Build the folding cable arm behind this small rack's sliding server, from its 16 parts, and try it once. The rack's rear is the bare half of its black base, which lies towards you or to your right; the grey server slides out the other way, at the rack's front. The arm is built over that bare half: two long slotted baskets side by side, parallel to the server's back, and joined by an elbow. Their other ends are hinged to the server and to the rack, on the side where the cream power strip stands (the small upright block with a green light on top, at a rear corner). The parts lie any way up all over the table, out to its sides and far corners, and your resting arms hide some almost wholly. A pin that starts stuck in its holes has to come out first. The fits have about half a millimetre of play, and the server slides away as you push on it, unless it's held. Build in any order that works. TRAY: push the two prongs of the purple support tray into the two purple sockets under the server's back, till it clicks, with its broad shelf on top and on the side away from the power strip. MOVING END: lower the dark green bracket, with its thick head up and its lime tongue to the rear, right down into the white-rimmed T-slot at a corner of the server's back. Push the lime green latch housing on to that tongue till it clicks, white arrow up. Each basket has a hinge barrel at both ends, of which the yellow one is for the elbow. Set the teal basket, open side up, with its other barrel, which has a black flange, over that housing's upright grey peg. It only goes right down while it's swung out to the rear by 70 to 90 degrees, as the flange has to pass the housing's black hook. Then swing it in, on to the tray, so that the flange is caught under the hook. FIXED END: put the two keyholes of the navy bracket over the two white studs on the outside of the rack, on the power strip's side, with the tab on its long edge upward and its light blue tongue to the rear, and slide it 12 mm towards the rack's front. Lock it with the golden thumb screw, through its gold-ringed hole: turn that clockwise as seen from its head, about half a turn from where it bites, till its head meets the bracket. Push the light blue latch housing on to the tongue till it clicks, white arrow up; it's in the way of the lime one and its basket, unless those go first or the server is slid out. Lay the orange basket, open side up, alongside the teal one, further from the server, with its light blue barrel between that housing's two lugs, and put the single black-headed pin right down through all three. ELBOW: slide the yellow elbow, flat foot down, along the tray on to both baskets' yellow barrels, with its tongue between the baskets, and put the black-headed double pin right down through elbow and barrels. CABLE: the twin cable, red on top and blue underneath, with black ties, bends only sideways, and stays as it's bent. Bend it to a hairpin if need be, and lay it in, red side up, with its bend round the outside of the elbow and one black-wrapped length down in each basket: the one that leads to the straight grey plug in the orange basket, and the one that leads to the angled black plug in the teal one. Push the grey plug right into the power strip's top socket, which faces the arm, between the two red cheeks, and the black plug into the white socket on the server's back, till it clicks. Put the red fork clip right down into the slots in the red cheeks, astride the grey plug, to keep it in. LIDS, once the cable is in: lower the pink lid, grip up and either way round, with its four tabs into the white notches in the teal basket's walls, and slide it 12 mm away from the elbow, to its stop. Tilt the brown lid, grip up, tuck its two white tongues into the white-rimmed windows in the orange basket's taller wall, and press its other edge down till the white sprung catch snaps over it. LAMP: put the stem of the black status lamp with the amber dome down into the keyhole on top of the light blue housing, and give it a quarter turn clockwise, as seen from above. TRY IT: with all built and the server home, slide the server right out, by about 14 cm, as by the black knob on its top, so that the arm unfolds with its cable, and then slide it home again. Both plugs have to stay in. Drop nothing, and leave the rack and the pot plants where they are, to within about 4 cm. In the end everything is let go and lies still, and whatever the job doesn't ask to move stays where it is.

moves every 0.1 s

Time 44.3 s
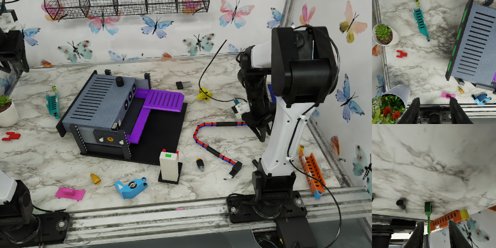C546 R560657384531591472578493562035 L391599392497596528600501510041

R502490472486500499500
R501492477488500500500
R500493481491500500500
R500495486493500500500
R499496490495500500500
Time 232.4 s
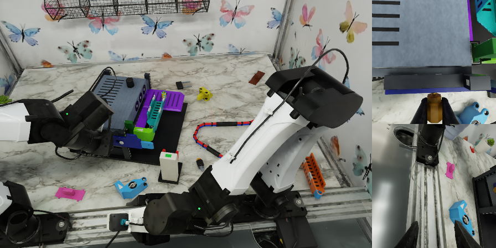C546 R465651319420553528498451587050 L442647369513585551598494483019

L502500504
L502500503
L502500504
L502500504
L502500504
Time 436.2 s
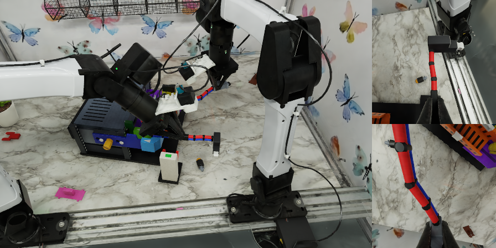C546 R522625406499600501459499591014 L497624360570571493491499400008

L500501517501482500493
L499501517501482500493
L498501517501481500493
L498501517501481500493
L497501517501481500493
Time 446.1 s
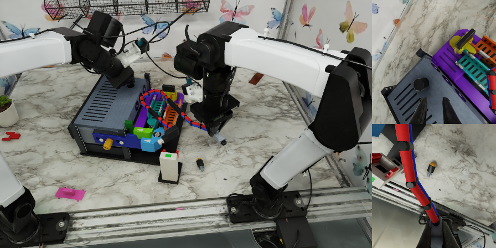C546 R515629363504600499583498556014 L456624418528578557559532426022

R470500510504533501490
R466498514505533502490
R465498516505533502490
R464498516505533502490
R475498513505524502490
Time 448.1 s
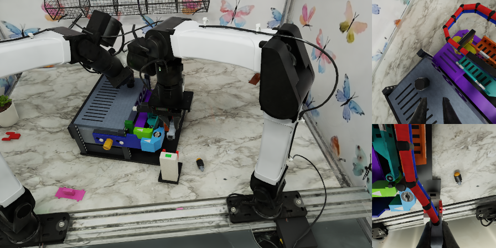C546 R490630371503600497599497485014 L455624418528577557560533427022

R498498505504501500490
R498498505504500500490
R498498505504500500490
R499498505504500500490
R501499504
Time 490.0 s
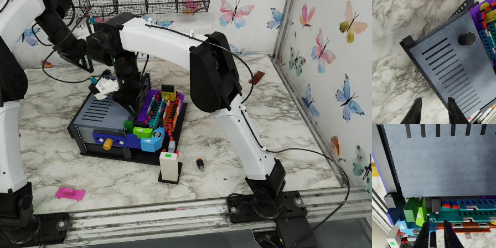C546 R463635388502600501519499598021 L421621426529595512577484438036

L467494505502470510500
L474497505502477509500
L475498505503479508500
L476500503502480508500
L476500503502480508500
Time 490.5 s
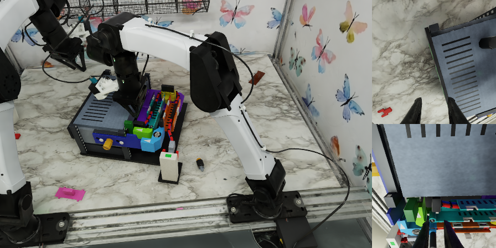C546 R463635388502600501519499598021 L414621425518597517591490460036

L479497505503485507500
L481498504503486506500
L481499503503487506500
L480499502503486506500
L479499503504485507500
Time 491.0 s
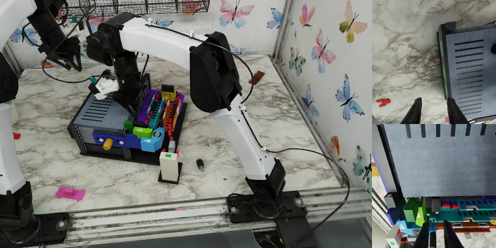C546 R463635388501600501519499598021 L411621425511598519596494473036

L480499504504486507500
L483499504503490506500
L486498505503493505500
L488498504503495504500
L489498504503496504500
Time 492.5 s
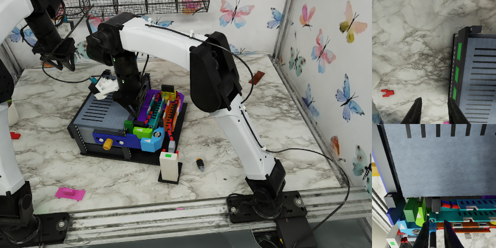C546 R463635388501600501519499598021 L404621425500597522600502491036

L477507499501475506500
L475509499501473506500
L475511500501473507500
L475514500502472507500
L475516501502472507500
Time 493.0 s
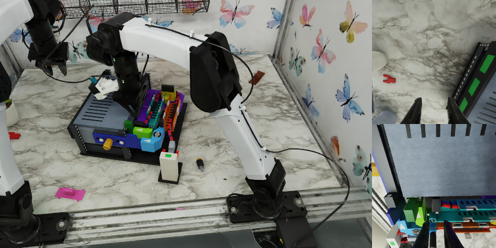C546 R463635388501600501519499598021 L396626424485597520597510522036

L474520500502472507500
L474521501503472508500
L474525498503472508500
L474527496504472509500
L474527494505472509500
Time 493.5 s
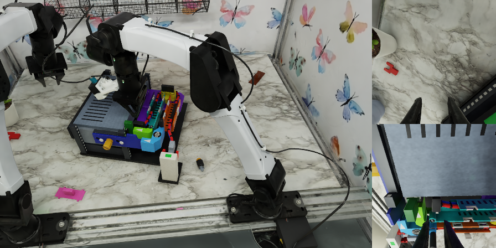C546 R463635388501600501519499598021 L388635422471595514583518552036

L474525492507472510500
L474521491509472510500
L474518490510473511500
L474516489511473512500
L473517488512474512500
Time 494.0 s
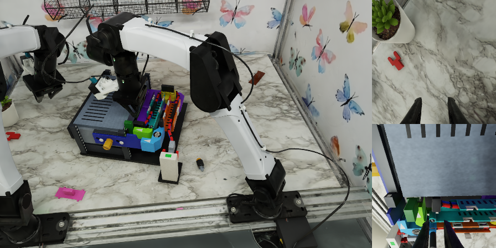C546 R463635388501600501519499598021 L380646416456590509560521577036

L474517485512474512500
L474516483512474512500
L474514482513475513500
L475514480514475514500
L477512480513477514500
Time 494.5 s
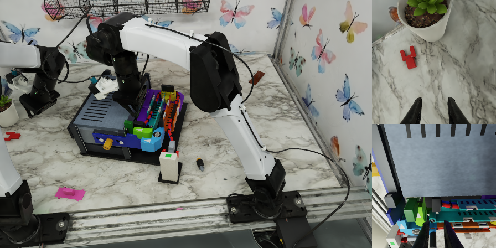C546 R463635388501600501519499598021 L372655407443582505531516594036

L479509482513480513500
L481506485511483511500
L486501490508488509500
L488500492506490508500
L490500491505492507500
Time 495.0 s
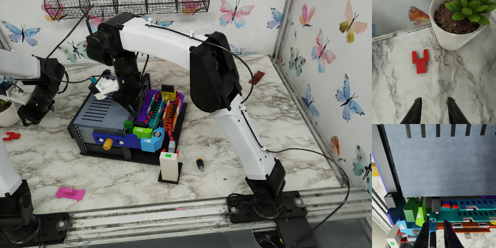C546 R463635388501600501519499598021 L368658403435576504513506599036

L491502488503493507500
L491502487502493506500
L491501488502494506500
L491501488502494506500
L491501488501494506500
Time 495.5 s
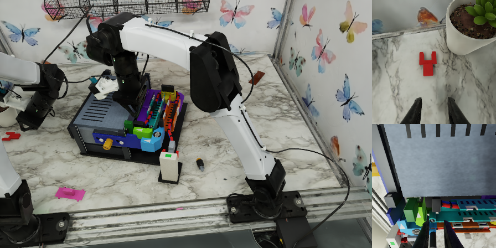C546 R463635388501600501519499598021 L366660400432573503506501600036

L492500491500495506500
L494499492499497505500
L495500493498499504500
L496500492497499503500
L496499494497500503500
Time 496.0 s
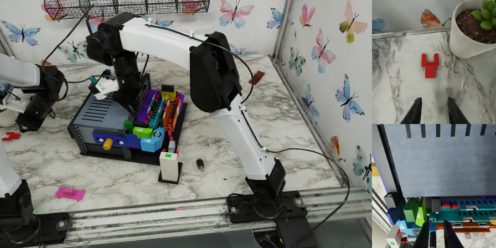C546 R463635388501600501519499598021 L366660399431572503503498600036

L496498494497500503500
L497499494497500503500
L498500495497500502500
L499500496497500501500
L500500497
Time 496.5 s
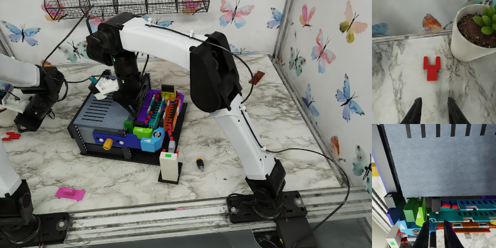C546 R463635388501600501519499598021 L365659398429570502502499600036

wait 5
L500501502
L500501502
L500501502
L500501502
L493508502
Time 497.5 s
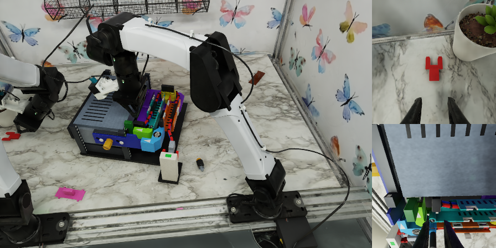C546 R463635388501600501519499598021 L365659397429570501502501600036

L485515502
L486515501
L487521499
L490522499498503500500
L491522499498503499500
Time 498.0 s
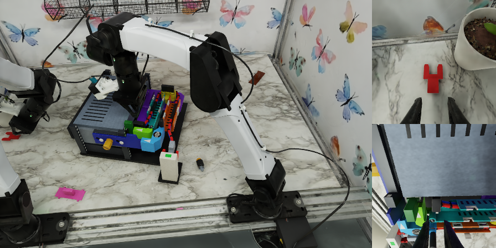C546 R463635388501600501519499598021 L359663398428569501501499600036

L491520499498503499500
L492518501498503499500
L494517501498502499500
L497516500498502499500
L497516499498502499500
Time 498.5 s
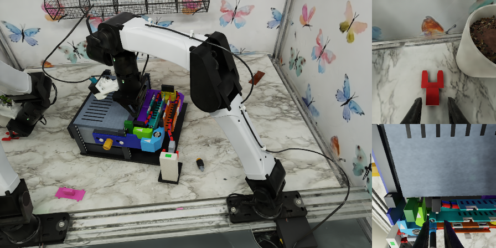C546 R463635388501600501519499598021 L355665399428569502502499600036

L497516498
L495517497
L497516497498501498500
L499513498498501498500
L502511498498502498500
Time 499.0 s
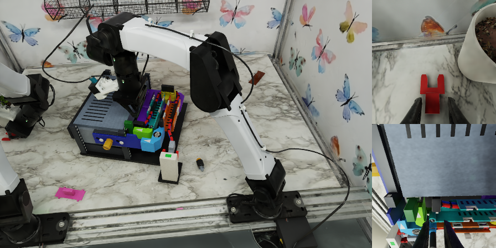C546 R463635388501600501519499598021 L353667398427569502502499600036

L503511498498502498500
L503511498498502498500
L503511497498501498500
L503510497498501498500
L502507498
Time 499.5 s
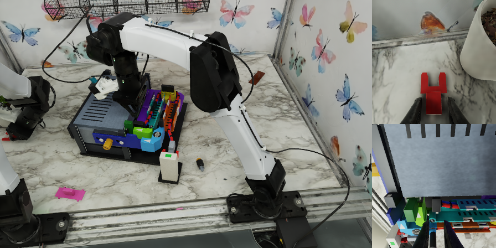C546 R463635388501600501519499598021 L354669398428569502503500600036

L501503500
hold
hold
hold
hold
L500500500500500500465
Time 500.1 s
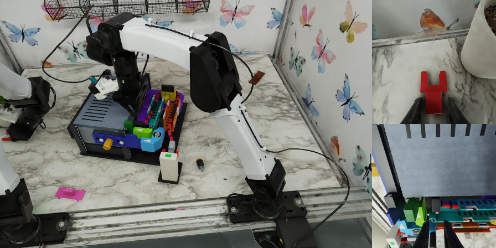C546 R463635388501600501519499598021 L354670398429570502503500600027

L500500500500500500465
L500500500500500500483
L500500500500500500483
L500500500500500500483
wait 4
R513484492500500502500 L501485500499501500490
R526467484499500504500 L502470500498503500490
R536461477499500505500 L506466501496507500490
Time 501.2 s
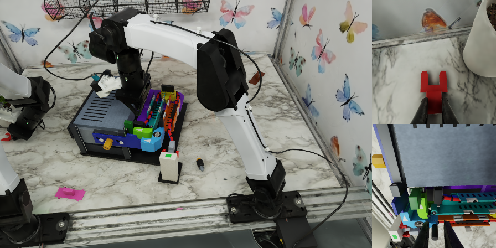C546 R467629386499600502519498598021 L354669397429571500504504600019

R537462476498500505500 L510464506496511501490
R536474474496500504500 L512467508495514501490
R523492481494500501500 L511477507495512501490
R524499479492499501500 L512479507495513501490
R526499477491499503500 L513477508495514501490
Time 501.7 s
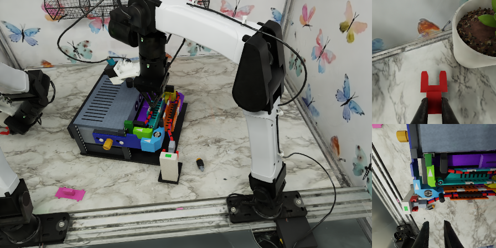C546 R479618379492600502519500598021 L357662397429571504517512598019

R532496472491499505500 L515474509495516502490
R521493478494499506500 L512477508497512501490
R519497476494499507500 L512478506496513502490
R521505473492498507500 L512479504495514502490
R528510468489498507500 L515476505494516502490
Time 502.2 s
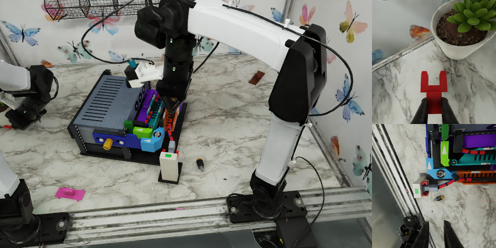C546 R492615370485599497519506598021 L361658399429570510533520592019

R518506477492499507500 L513479504496512502490
R505503486494499506500 L516478502494515502490
R496505493495498503500 L520476502491518503490
R494509496495498501500 L525470504490523503490
R495509497495499500500 L528467505489524504490
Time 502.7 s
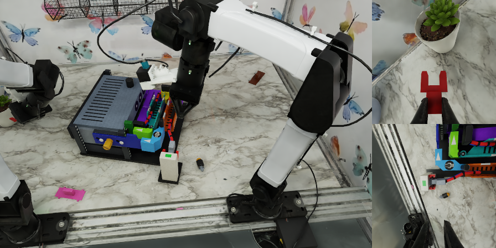C546 R496614366479598494518510598021 L367652400431570517551531580019

R496509497495499499500 L530465506489525504490
R497507497496499499500 L532463508488525504490
R498505498 L534459508489525504490
R499503499 L536457506489525505490
L536457501489525505490
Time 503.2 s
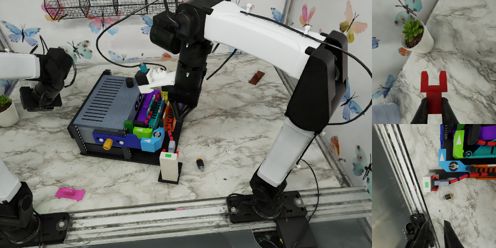C546 R495616365480597490517513598021 L380641404434571526571546554019

L535458498489525506490
L533458494489524506490
L532458492489524507490
L531457490490524507490
L530457488490524507490
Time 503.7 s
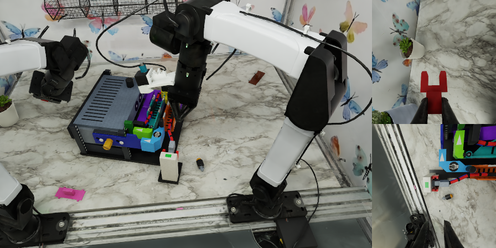C546 R495616365480597490517514598021 L393630403439571535579558521019

L528456485490524508490
L527456484490524508490
L524458481491524509490
L521460478491524509490
L518463476492524510490
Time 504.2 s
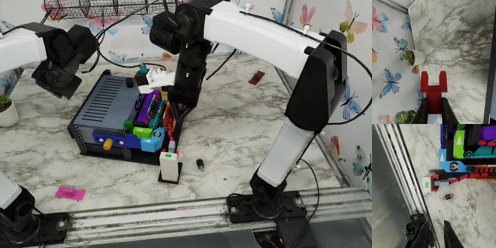C546 R495616365480597490517514598021 L404618398445571543574566487019

L515465478493523510490
L510472484496516507490
L507475487497515507490
L507477488498514506490
L508477488499514506490
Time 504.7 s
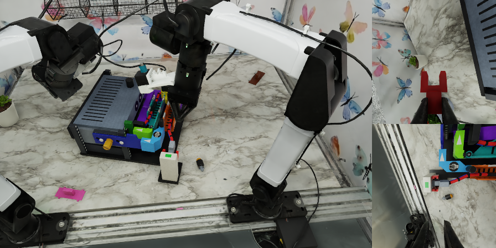C546 R495616365480597490517514598021 L409613393449572547563569464019

L506477490501511504490
L504478492501509504490
L504480494501509503490
L505480493502509503490
L505480493502510503490
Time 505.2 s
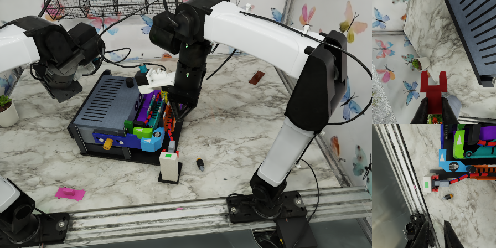C546 R495616365480597490517514598021 L412611390451571550553570452019

L505480492502510503490
L503481494503507502490
L501483496504504501490
L500484498504502500490
L500484499505501499490
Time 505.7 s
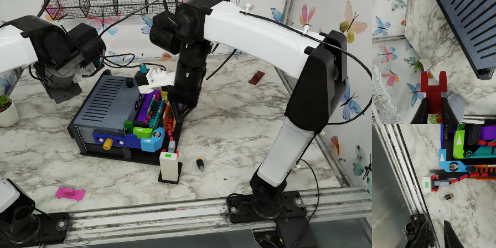C546 R495616365480597490517514598021 L413610389452571551548570447019

L500485499505501498490
L500485499505501498490
L500487499505501498490
L500490500504500499490
L500496500
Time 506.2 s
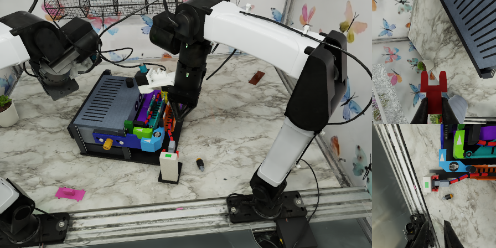C546 R495616365480597490517514598021 L413606388454569555548572450019

hold
L500502500
L500502500
L500502500
L500502500
L501502500
L500502500
L500502500
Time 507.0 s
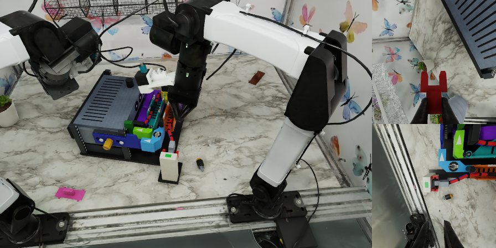C546 R495616365480597490517513598021 L413605388453569555548572451019

L500502500
L500502500
L505500496497507504490
L510498492494515507490
L514497488492521510490
L513496486491523512490
L511497484491524512490
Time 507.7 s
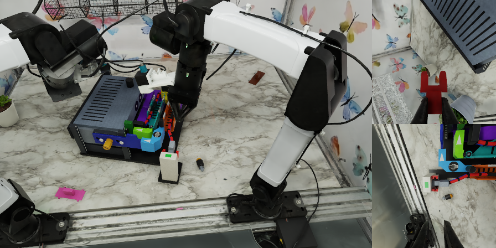C546 R495616365480597490517513598021 L419605386459569559532572439019

L510498484490525513490
L509501485490525513490
L510502486490525514490
L510505486490525514490
L511506485491526514490
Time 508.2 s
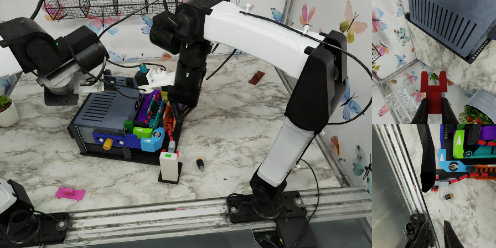C546 R495616365480597490517513598021 L424604381466569564500568427019

L511507486492526514490
L512507486493526513490
L514506488494526513490
L516507489494526513490
L518507491495525513490
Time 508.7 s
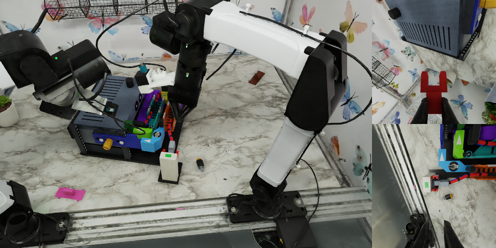C546 R495616365480597490517513598021 L429607376475569568465559427019

L519507491495525513490
L521508492495525513490
L522508492495526513490
L525509493496526513490
L529510494496526513490
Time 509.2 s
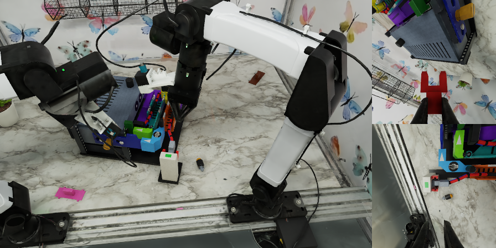C546 R495616365480597490517513598021 L437609373484569571436547440019

L534511495495526514490
L538514497495526514490
L544516498495525514490
L548515498496525512490
L540511499497520508490
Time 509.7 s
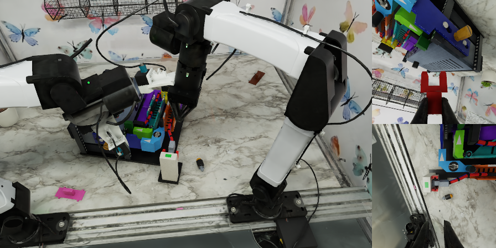C546 R495616365480597490517513598021 L451615371491570571413529460019

L541509498498519507490
L543508497498519507490
L542509496498518506490
L543512494498518507490
L543514492499519507490
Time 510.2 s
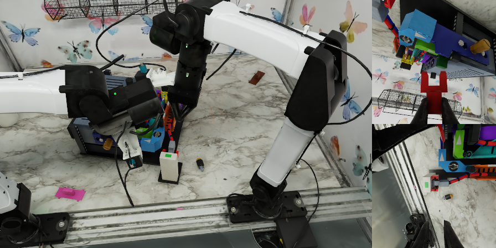C546 R495616365480597490517513598021 L464620370497570571404518479019

L540512492499518506490
L541514491499518507490
L540514491499518507490
L540513490499517506490
L529510493499513504490
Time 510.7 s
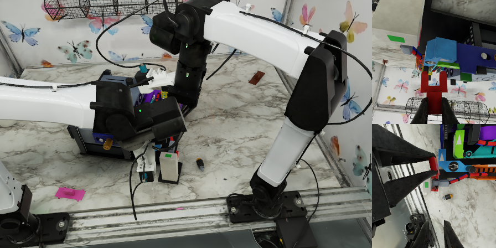C546 R495616365480597490517513598021 L477627366504570571400507498019

L524508493499511503490
L522506493499510503490
L522507492499510503490
L521508493498509503490
L517507495498508502490
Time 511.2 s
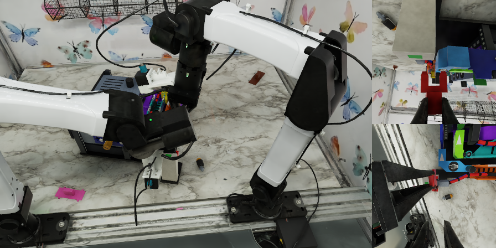C546 R495616365480597490517513598021 L483630364507570571400503508019

L516505495498507502490
L516505495498507502490
L516506494498507502490
L515506494498507502490
L512505495498506501490
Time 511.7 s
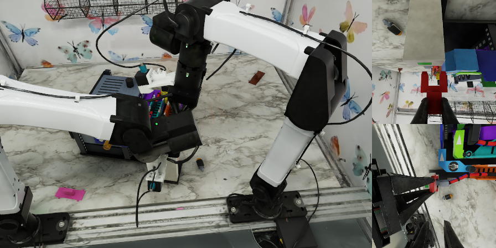C546 R495616365480597490517513598021 L486632363509570571401500513019

L510503496498505500490
L508502497498504500490
L507503497498503500490
L506503497498503500490
L506503497498503500490
